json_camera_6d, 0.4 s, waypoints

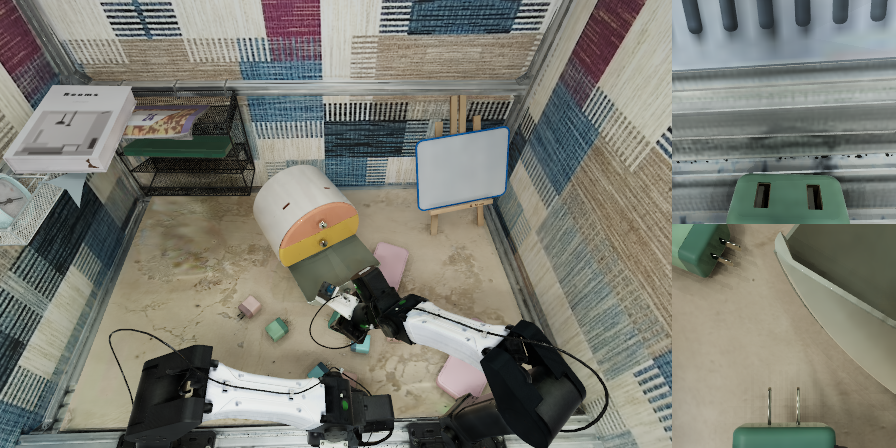R 6 229 866, -57 28 77, 42 -71 57, 40. L -1 439 753, 1 63 78, -100 -3 3, 41. Camera 889, 0 -63 -78
{"right": {"position": [0.006, 0.229, 0.866], "rotation": [-0.700, -0.653, -0.289, 0.423, -0.706, 0.568], "gripper": 0.040}, "left": {"position": [-0.001, 0.439, 0.753], "rotation": [-0.042, 0.778, -0.627, -0.999, -0.026, 0.035], "gripper": 0.041}}

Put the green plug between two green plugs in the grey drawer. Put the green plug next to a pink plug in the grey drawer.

{"right": {"position": [0.108, 0.216, 0.866], "rotation": [-0.739, -0.630, -0.238, 0.418, -0.706, 0.571], "gripper": 0.020}, "left": {"position": [-0.007, 0.356, 0.751], "rotation": [0.060, 0.784, -0.618, -0.998, 0.068, -0.010], "gripper": 0.020}}
